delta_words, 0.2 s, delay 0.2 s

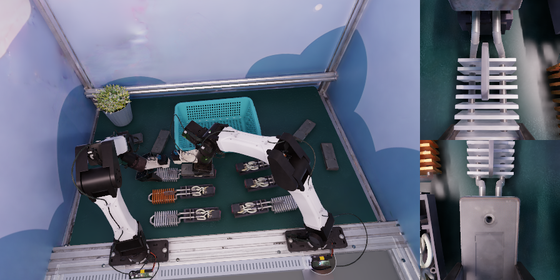R -73 863 468, -31 95 1, 2 -1 100, 45. L -232 914 473, 60 80 0, -2 2 -100, 52. Camera 936, -2 82 57, 100 3 0

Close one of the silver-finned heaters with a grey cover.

R right 1 down 10 tipnear 1 tipright 1 close 15 L close 16
